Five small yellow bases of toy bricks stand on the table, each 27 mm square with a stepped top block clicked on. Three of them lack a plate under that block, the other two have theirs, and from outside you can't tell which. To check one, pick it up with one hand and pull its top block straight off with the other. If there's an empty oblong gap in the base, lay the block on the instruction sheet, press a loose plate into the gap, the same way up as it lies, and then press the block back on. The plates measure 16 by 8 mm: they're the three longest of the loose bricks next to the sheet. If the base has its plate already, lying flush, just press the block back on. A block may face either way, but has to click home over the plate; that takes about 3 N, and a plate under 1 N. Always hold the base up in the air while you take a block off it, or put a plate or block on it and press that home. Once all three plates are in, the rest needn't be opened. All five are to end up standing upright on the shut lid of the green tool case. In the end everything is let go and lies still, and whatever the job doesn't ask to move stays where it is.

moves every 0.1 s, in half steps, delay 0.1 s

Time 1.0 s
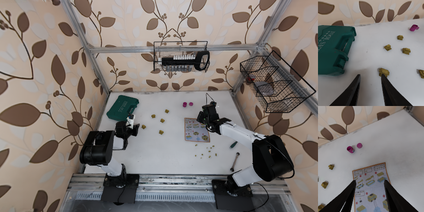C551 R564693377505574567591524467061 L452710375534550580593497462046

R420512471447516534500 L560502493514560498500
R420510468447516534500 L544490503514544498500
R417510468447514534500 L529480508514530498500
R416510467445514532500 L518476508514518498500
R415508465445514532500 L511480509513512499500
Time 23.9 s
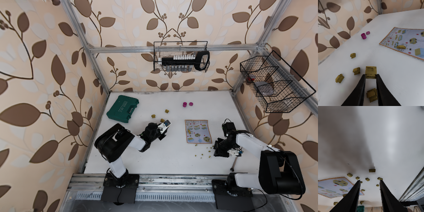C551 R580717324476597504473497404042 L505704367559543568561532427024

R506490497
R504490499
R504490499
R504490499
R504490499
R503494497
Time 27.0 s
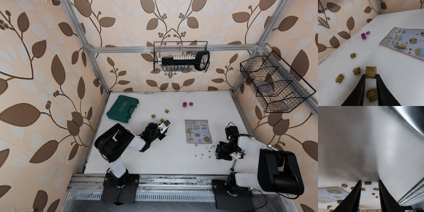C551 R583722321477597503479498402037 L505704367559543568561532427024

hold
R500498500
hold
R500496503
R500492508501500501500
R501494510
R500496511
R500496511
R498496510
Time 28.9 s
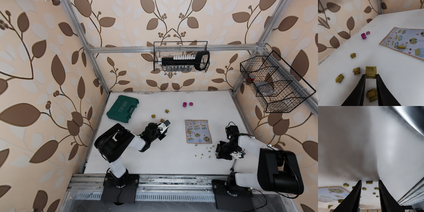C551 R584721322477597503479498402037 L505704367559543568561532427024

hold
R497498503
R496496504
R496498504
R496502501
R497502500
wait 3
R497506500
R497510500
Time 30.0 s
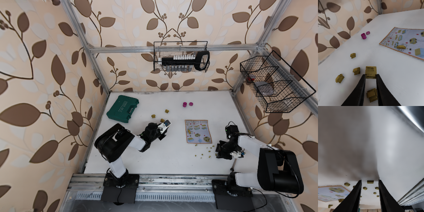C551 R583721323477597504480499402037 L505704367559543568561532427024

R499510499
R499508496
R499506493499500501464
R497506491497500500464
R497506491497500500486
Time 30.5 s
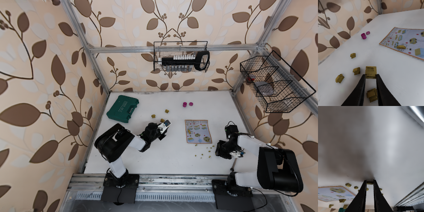C551 R583722324477597505479500402013 L505704367559543568561532427024

R499506490497500500488
R499506490497500500488
R499506493497500500488
R493480496503488503490
R486456500508474503490
R464444515513466505490
R445438535515462505490
R445446541515468505490
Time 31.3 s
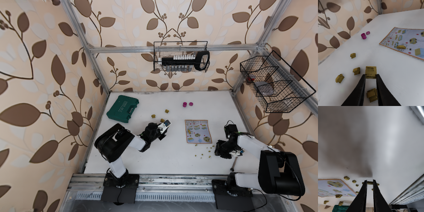C551 R579717325475597505492503400013 L505704367559543568561532427024

R442456544513472505490
R439464544510474505490
R431464549510474505490
R429462556511476506490
R428460560514478506490
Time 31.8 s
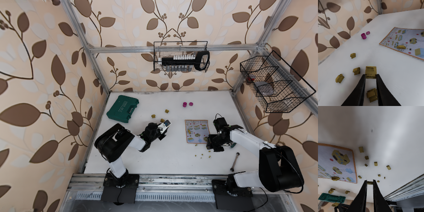C551 R567712331472596505512509401013 L505704367559543568561532427024

R429460562515478507490
R426460562515478507490
R425458563515478507490
R423458564515476507490
R423458564517476509490
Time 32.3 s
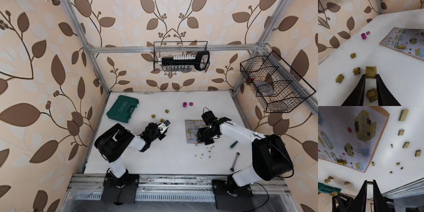C551 R551707342469595506529515405013 L505704367559543568561532427024

R425458563517474509490
R425460560517472506490
R423460559517470506490
R423460556517470506490
R426460553514470506490
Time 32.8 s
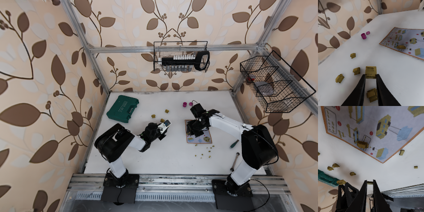C551 R537702352465593508541523412013 L505704367559543568561532427024

R426462553514470506490
R425464552514468506490
R427466547514468506490
R428470546510476505490
R434474541507484502490
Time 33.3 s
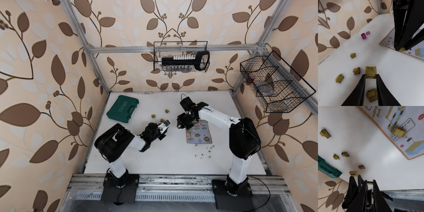C551 R521697362460591509555531423013 L505704367559543568561532427024

R442480535504490502490
R455484526503494500490
R467486523
R481486518
R485492517
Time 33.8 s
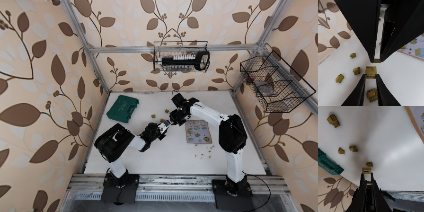C551 R511696367459591507559532426013 L505704367559543568561532427024

R490500515
R487504515
R485504517
R485502519506500503490
R487500521507500504490
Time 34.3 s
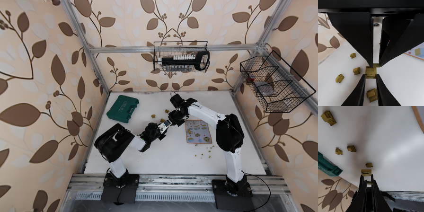C551 R511699366461592505559530425013 L505704367559543568561532427024

R488500522507500504490
R490498521507500504490
R491498520506500503490
R494496517
R494496517
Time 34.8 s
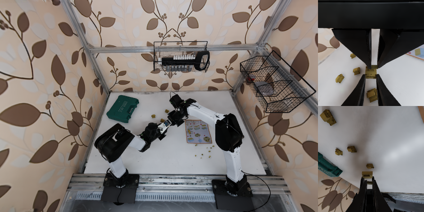C551 R510700367460592506559530425013 L505704367559543568561532427024

R494492517
R494492517
R495492515
R495490513
R498492510
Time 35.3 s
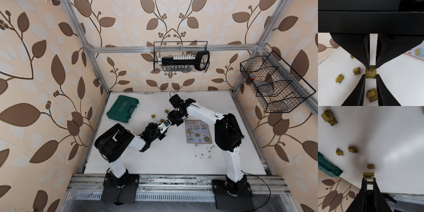C551 R509700368459591507559532426013 L505704367559543568561532427024

R500496506
hold
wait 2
R501506499
R499510499
R499512499
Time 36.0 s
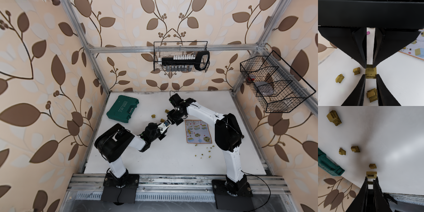C551 R508699369459591508559533426013 L505704367559543568561532427024

R499514499
R501516499
R501516499
R501516499
R502518496
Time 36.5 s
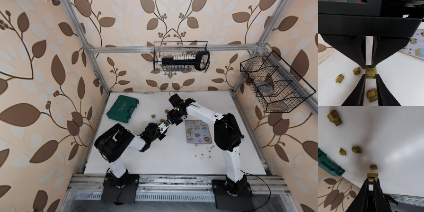C551 R508700370458590509558534426013 L505704367559543568561532427024

R504516496
R504514496
R504512493
R504512493
R504514493
R504514493
R504512493
R504512493
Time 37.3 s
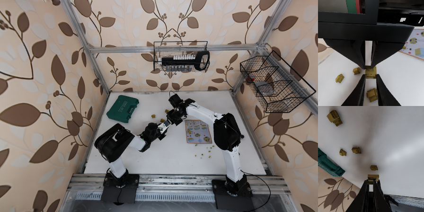C551 R508701370458591508558534426013 L505704367559543568561532427024

R504508496
hold
hold
hold
hold
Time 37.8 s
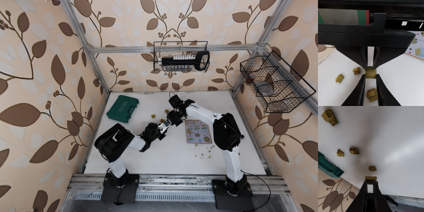C551 R508703370459591508559533426013 L505704367559544568561532427024

R500502500
R500504500
R497510503
R498516504
R494526505500496500490
R493534507499494501490
R487556512501494501490
R484572518506496500490 L503492500
R487572518510498499490 L507486502504502496490
R494570520516500496490 L513478502507504493490
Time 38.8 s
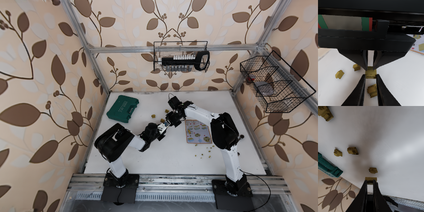C551 R505708370455589506559535427013 L502708366554549568561531428024

R499556520507502490490 L518468505512504489490
R505544523500502483490 L522456506515506486490
R514514520500504483490 L525450509516506485490
R522490512505504487490 L527450508515506483490
R528470504507504490490 L528452506513508485490
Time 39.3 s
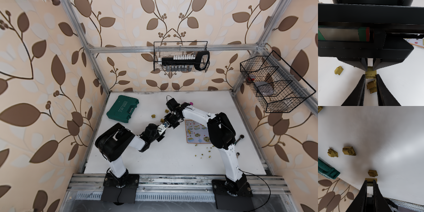C551 R503710370456590505560533428013 L501710366553551568562532428024

R533450497507502490490 L525456506513506485490
R526460498504502493490 L518464505509504489490
R517474498503500494490 L510478505506502495490
R508490500 L498494504
R504496502 L496502504
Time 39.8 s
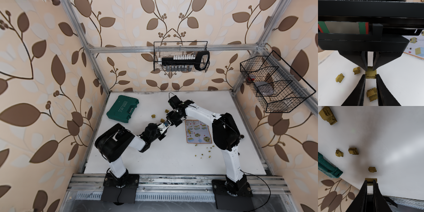C551 R507704370459591508559533427013 L504704366559543568561532428024

R503496503 L496502504
R503496503 L496502504
R503496503 L496502504
R503496503 L496502504
R503496503503498497514 L496502504
R503496503503498497507 L496502504
R503496503503498497505 L496502504
L494500505
L494502505
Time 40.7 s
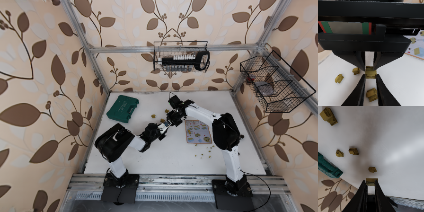C551 R507704370459591508559533427020 L505704366559543568560532427024

L493502504
L493502504
R508484500500496500500 L493502504
R514470498498496504500 L494502505
R523454495497494503500 L496502504
R530440488 L496506501
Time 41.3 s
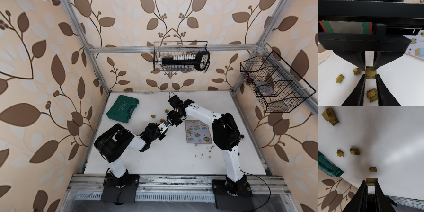C551 R508702371457590508559534427020 L505703367559542569561532428024

R543436487 L493512498
R556436486 L489522494494498505490
R564456475493502496540 L488536490490498510490
R570474461490508493540 L488548487486498511490
R562484455489510494523 L488556484483500514490
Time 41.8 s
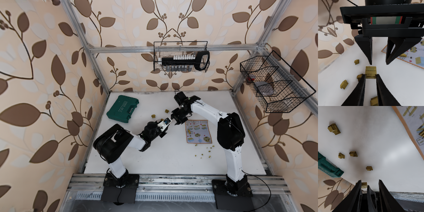C551 R519699369461592504558528424059 L507697369561534571563534430024

R562498464487512493500 L485558484483500514490
R560508482487516493500 L488556484483500514490
R555512489487516493500 L488552484484500512490
R560520493486518491500 L489544486486500511490
R557526493486518491500 L490530490490500507490
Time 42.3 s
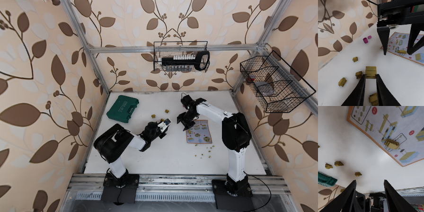C551 R531705364467594497553516417060 L505702367560541569561533428024

R554532493485516490500 L495516494
R538524494487512493500 L500506497
R531524495487510493500
R527526491487508493500
R529526489487508493500 L501496501
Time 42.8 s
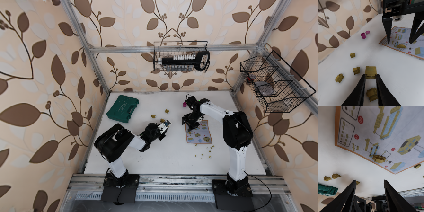C551 R538710365471595494547509412060 L505704366559544568561532427024

R527524488487508493500 L501496501
R526518489489508494500 L501496501
R521516491489506494500 L501496501
R519514491490506495500 L501496501
R517514489490506495500 L501496501
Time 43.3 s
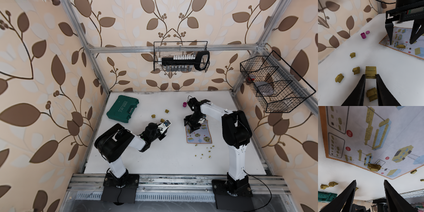C551 R542714365473596491544503410060 L505704366559544568561532427024

R517512489490506495500 L501496501
R514510489492506494500 L501496501
R512508489493504496500
R509504489493502496500
R507500490493502498500
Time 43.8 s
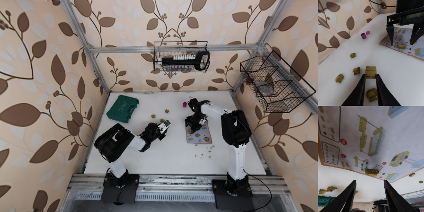C551 R544716365475596489542501409060 L505704367559543568561532427024

R506500492493502498500
R506498492493502498500
R503498492
R500496497
R499494501
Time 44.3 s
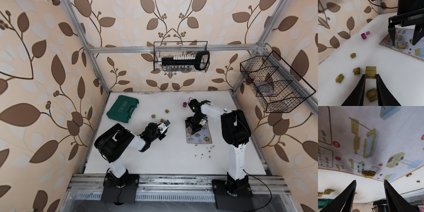C551 R545717363476596486542497409060 L505704367559543568561532427024

R498494504
R497496506
R498498504
hold
hold
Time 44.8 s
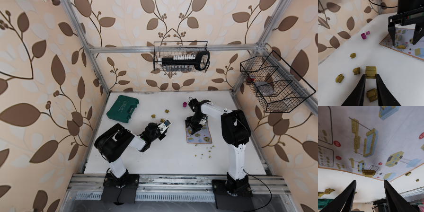C551 R545716363476596486541497409060 L505704367559543568561532427024

hold
R504506504503512500489
R505512506503520500489
R508518506503524500493
R506518503503518500500
R501516504504512502500
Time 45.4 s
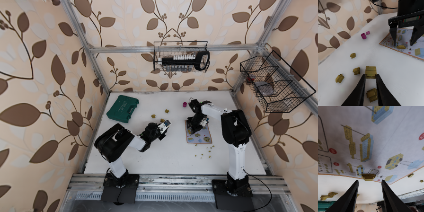C551 R546719364475596488533496406050 L505704367559543568561532427024

R498516504506506503500
R499518501
R500512500
R500508500
R501506499
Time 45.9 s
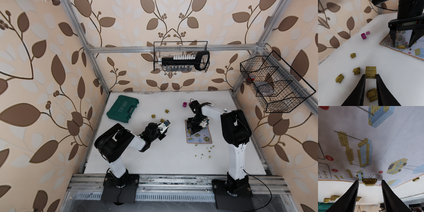C551 R546720365475596490530498405050 L505704367559543568561532427024

R503506497
R502506496
R502506496
R502504496
hold
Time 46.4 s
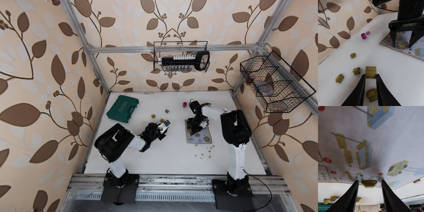C551 R546721364475596490530498405050 L505704367559543568561532427024

hold
hold
hold
hold
hold
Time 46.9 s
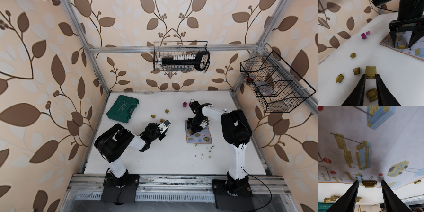C551 R546721364474596491530499405050 L505704367559543568561532427024

R498498504
R495500510
R494500514
R492498518
R492500518499500499492
R495500515499500499492
R498502507
R498500504
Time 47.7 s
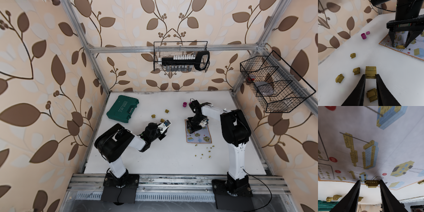C551 R546721366473596492530500405042 L505704367559543568561532427024

R498500504
hold
hold
hold
hold
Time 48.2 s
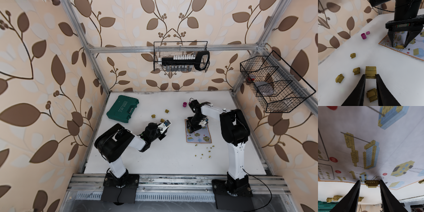C551 R546721367474596491530499405042 L505704367559543568561532427024

hold
hold
R500502500
hold
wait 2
R500502500500500500460
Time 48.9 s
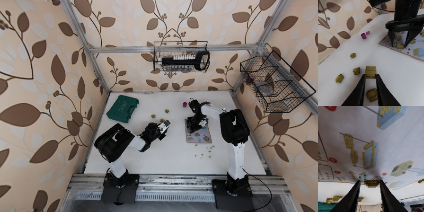C551 R546721367474596490530498405042 L505704367559543568561532427024

R500502500500500500460
R500502500500500500470
R500502500500500500470
R500502500500500500470
R500494503
R497486506
R493462504508488506490
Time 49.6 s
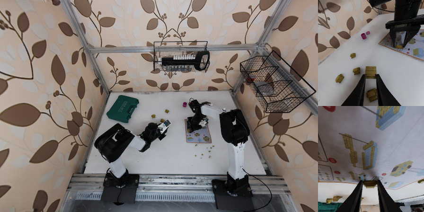C551 R546721367474596490530498405032 L505704367559543568561532427024

R489438503515478513490
R463418493522468518490
R441396490530462523490
R410382483533458526490
R395386476532456528490
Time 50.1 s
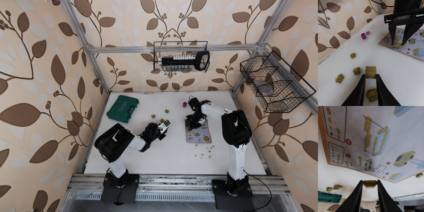C551 R539711367469595496543510410032 L505704367559543568561532427024

R389398481530456529490
R387402491530458529490
R399414513526470525490
R413426524521482519490
R430446528514490515490
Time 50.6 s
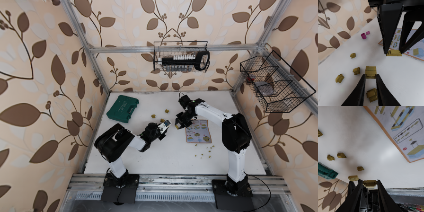C551 R521700364459591500559526423032 L505704367559543568561532427024

R449476518504494507490
R463494507
R472502502
R477500502
R479500504
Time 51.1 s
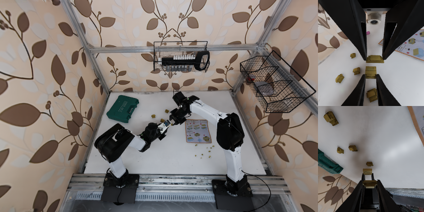C551 R512697368457590501560530426032 L505704367559543568561532427024

R481498507503500506490
R481500509504500507490
R481500512505500506490
R481504512505498506490
R484502509505498506490
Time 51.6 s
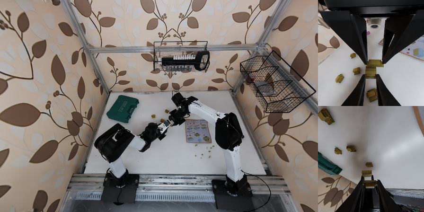C551 R511699368457590501560529425032 L505704367559543568561532427024

R486498508505498506490
R487492507505498506490
R489492505505498506490
R490492504504498504490
R490492504504498504490
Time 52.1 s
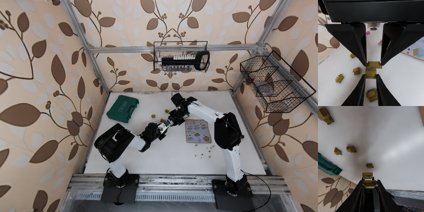C551 R510700368457590501560529426032 L505704367559543568561532427024

R491494503
R494494503
R496494501
R497496500
R499496499
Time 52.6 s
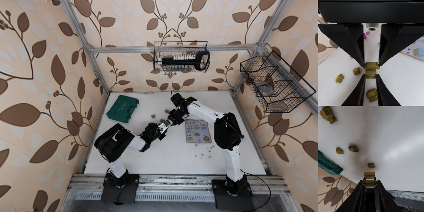C551 R510700369456590502560531426032 L505704367559543568561532427024

R499496499
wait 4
R499502501
R497506503 L501500501
R497508503
R496510501
R497512503
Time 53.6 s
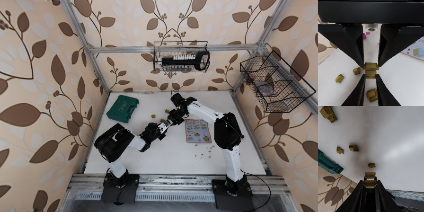C551 R509699369455589502560532427032 L505704367559543568561532427024

R497516503
R499516501
R499516501
R500516500
R500516500
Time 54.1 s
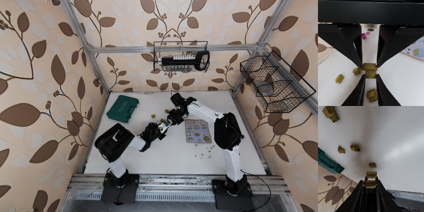C551 R509699369455589503560533427032 L505704367559543568561532427024

R501516499
R501516499
R501516499
R501514499
R501508499
R501504499
hold
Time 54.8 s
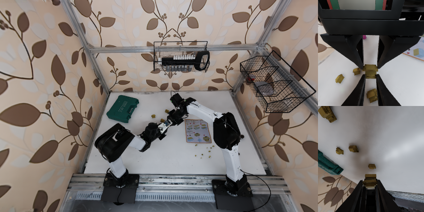C551 R508701369455589502560532427032 L505704367559543568561532427024

hold
R499506499
R497510500
R496514501
R494518503
R493522504497500500490
R493526507497498500490 L501494501
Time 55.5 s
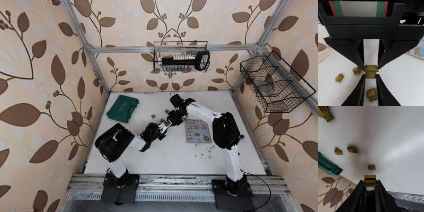C551 R508703369455589502560531427032 L504705367558545568561532427024

R490538510496496501490 L503490503
R487548515496496504490 L506482503506500495490
R487550521500496511490 L508474506509502492490
R490554521504496516490 L513466507512502489490
R492552521511496517490 L520458506513504488490
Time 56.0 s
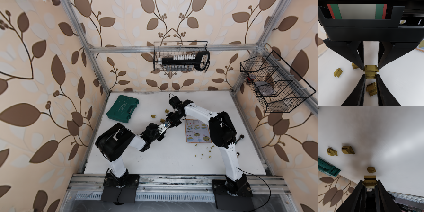C551 R505708369449586497560532426032 L501710366553551568562531428024

R495554518516496517490 L524454505515506486490
R502544523519500512490 L529446508517508484490
R506532527521502505490 L534436512520508481490
R511522529507502487490 L534434515520506478490
R512522530495500474490 L534434515520506478490
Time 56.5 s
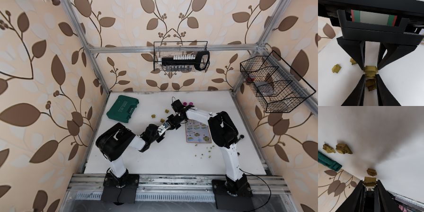C551 R503712368440580497557540428032 L500713365551555566560532427024

R511522529485500467490 L532436514519506479490
R511528523481500466490 L531446509515506481490
R518512513495504474490 L530452505512508483490
R525490506510508482490 L530454505512510483490
R530468499520510486490 L528456504512510486490
